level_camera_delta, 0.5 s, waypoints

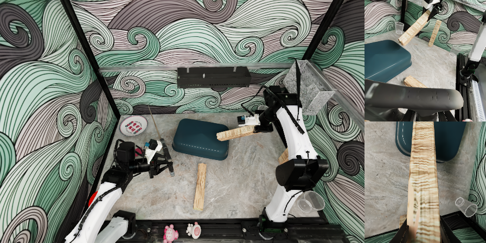R 331 635 519, -12 95 28, 3 -28 96, 35. L -78 649 354, 93 26 27, 34 -28 -90, 27. Camera 897, -2 74 67, 100 3 0

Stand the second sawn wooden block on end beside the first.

R588482509500500443465 L499499503502499500473
